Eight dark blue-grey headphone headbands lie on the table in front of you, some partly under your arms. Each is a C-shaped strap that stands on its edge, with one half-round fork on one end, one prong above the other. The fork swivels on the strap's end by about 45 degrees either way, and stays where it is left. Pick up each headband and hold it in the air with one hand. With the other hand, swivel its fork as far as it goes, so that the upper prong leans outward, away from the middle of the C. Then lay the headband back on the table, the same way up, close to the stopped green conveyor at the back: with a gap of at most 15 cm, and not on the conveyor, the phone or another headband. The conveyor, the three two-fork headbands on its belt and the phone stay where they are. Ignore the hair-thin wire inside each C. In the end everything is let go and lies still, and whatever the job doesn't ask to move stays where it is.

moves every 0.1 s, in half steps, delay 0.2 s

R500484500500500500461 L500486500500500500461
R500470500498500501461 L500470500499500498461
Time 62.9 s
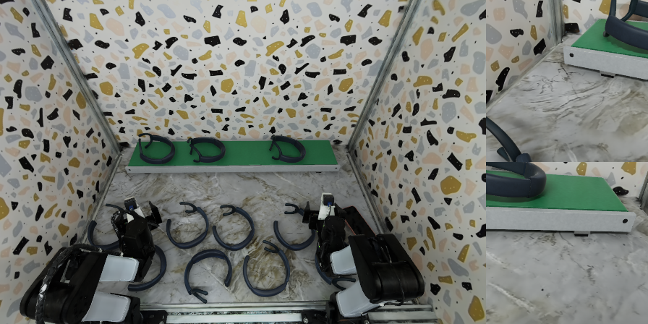C547 R571699377512523597599492490093 L402693369453518587588504547093

R497438497494500502479 L504440499495502497479
R496414498488498505500 L509420498489506493500
R488420476477496506500 L524434475475514489500
R481450448458492509500 L539470450460522489500
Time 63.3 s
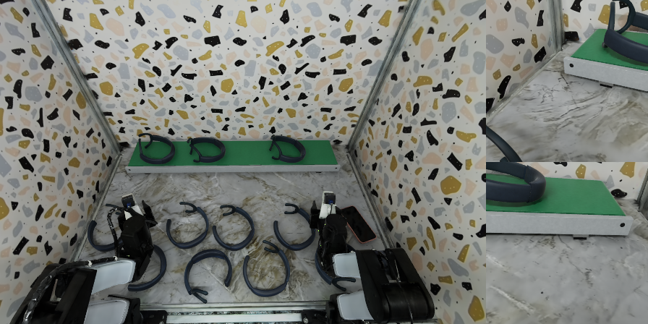C547 R571692376512522597599492490055 L402685369454515587589502546055

R475486422439492511500 L551502430442528486500
R473498411429490512500 L557514422432530484500
R474494400419492512500 L560510412421530480500
R476490390412494513500 L561506401416530476500
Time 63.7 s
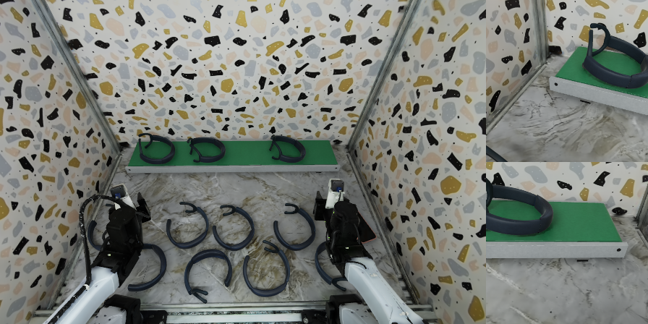C547 R569674371508530595600495494055 L407669363464523590593498538055

R474480374405496511500 L562498384407528476500
R473474361400496510500 L565496371399526475500
R475466347401494506500 L569486360398528480500
R477460337403494502500 L565478350399528485500
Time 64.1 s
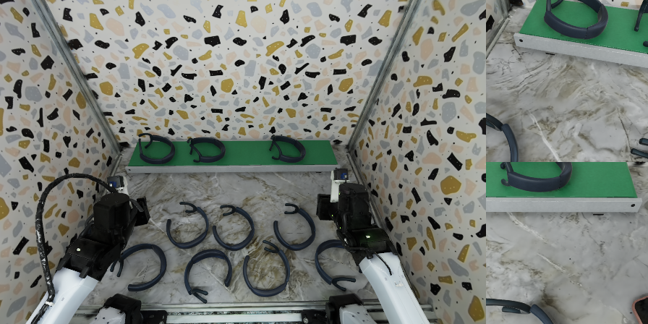C547 R565662360501558581600499499055 L417658353484552584597495522055

R484472355422494500500 L547486365420524494500
R491482376441494497500 L525496386442518502500
R505504408459498498500 L502518418458508506500
R506512438472500497500 L490518444474502506500
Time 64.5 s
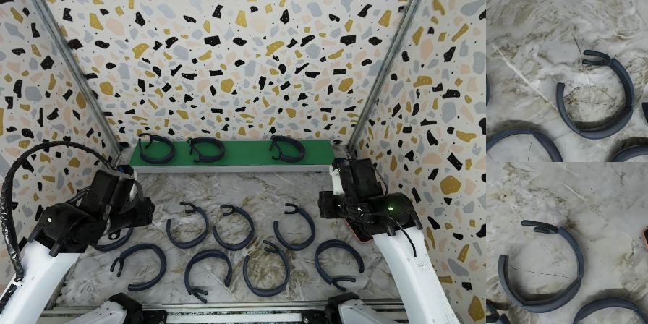C547 R560650344496583556600502504055 L430649339503580560599492506055

R505512462483502498500 L486514467484498506500
R502506477489502499500 L491510479490498503500
R500502484493500501500 L493506485493498504500
R500500487 L493504488494498502500
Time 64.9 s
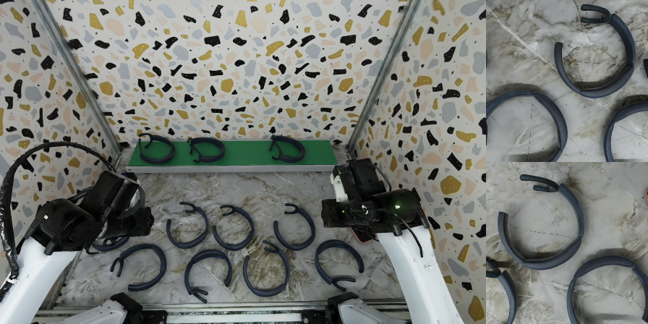C547 R560651336497589545600501505055 L431650331503586550600494504055

R500498490 L492502491
R501498494 L496500495
hold
hold
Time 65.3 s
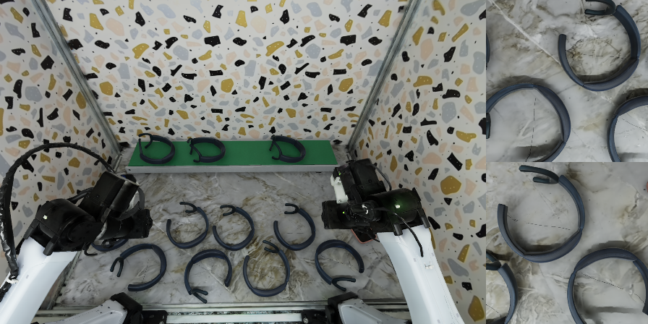C547 R560651335497590543600501505055 L430651330502588548600495504055

hold
hold
L491516505496512508500
L484532508491524518500
L472556516480548532500
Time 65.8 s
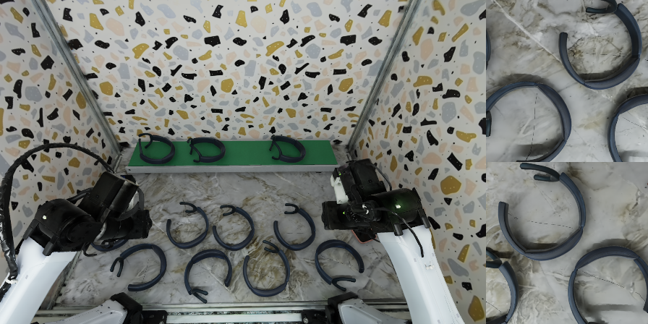C547 R560651335496591542600502505055 L430651330502588548600495505055

L467574522472572541500
L465578524466592541500
L469580525462608539500
L472576523462616529500
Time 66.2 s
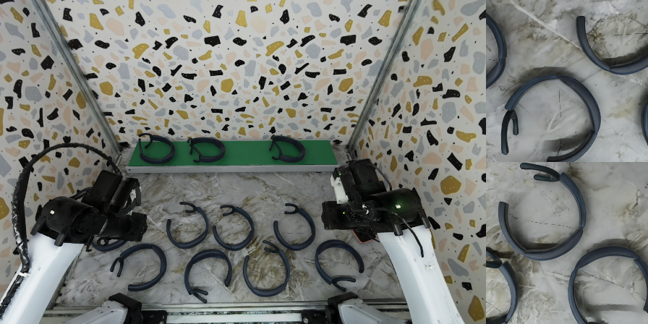C547 R560651335496591542600502505055 L424658331496592539599509488055

L473574520463620521500
L470572517465622508500
L472574516466622500500
L467580517471616490500
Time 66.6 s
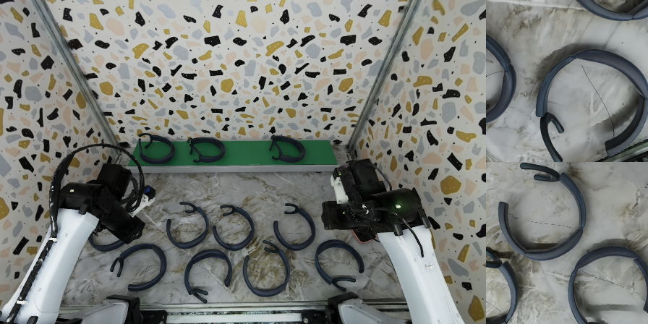C547 R560651335496591542600502505055 L417670335496598519581515443055

L466584515476608484500
L470572511483582480500
L479560507490558482500
L497538503496538485500
